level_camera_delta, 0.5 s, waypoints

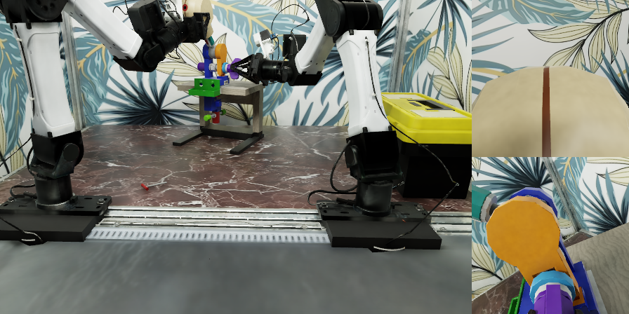R 1 115 1135, -91 -1 42, 38 43 82, 24. L -108 -25 1069, 42 -37 83, 90 2 -44, 72. Camera 354, 0 32 95, 100 0 0

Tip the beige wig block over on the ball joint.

R499501500416499537476 L500499500499501500495
